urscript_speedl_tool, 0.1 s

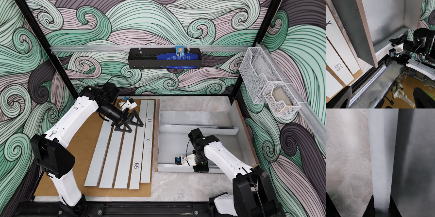R 164 828 315, 0 100 1, 3 -1 100, 15. L -133 630 422, 72 66 -19, 64 -75 -18, 92. Camera 895, -1 76 65, 100 1 0

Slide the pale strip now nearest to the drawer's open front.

speedl(in_tool([0.000, -0.003, -0.002, 0.00, 0.00, 0.00]), a=5) # right
rq_move(163) # right
speedl(in_tool([-0.002, 0.004, 0.001, 0.00, 0.00, 0.00]), a=5) # left
rq_move(3) # left
